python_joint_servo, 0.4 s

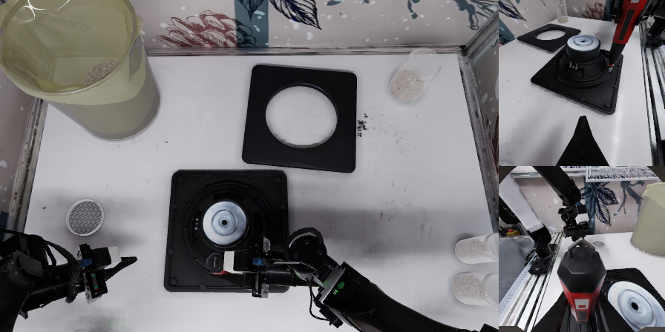R joints 51 89 32 41 -36 -7, 178 67 163, 4 98 -22, 100 -5 -4, 32. L joints 32 79 33 -61 59 109, 190 253 98, 32 -80 -51, -93 -38 1, 0. Camera 147 2 848, 31 1 -95, 0 -100 -1
right.servo_j([0.882, 1.560, 0.552, 0.722, -0.620, -0.129])
right.gripper.move(0.032)
left.servo_j([0.559, 1.372, 0.569, -1.065, 1.028, 1.904])
left.gripper.move(0.000)

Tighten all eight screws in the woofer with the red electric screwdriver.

right.servo_j([0.886, 1.541, 0.552, 0.700, -0.620, -0.127])
right.gripper.move(0.000)
